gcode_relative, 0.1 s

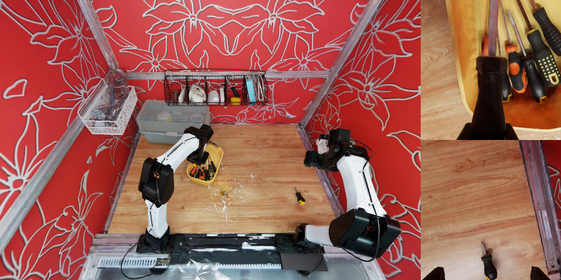R 292 -394 214, 40 -11 -91, -24 -97 1, 70. L 350 159 134, 12 12 -99, -35 -92 -16, 26. Camera -124 78 890, 64 1 -77, 0 -100 -1

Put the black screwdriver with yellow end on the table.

T1 G91 G1 X0.0 Y0.0 Z0.0 A0.0 B0.0 C0.0 S70.4
T2 G91 G1 X-0.6 Y-3.2 Z0.0 A-0.4 B0.1 C0.2 S0.0
